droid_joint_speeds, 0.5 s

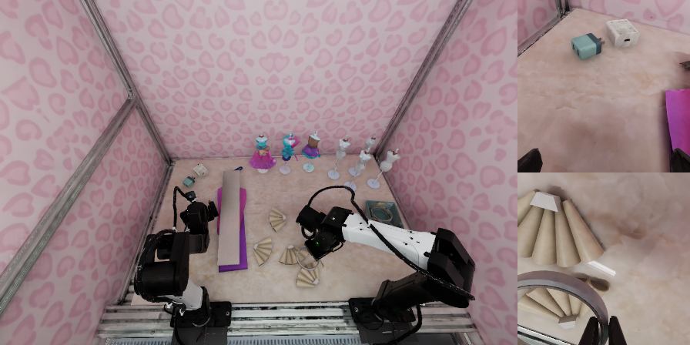R joints 50 87 61 -61 2 21, 176 -108 86, 4 1 -100, 48 -88 1, 6. L joints 2 90 24 38 -13 -11, 385 358 74, 84 26 -47, 34 -94 8, 93. Camera -105 90 878, 64 1 -77, -2 -100 -2

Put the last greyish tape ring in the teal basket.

[-0.51, -0.14, -0.10, -0.04, -0.05, -0.81, 1.00, 0.00, 0.00, 0.00, 0.00, 0.00, 0.00, 0.00]
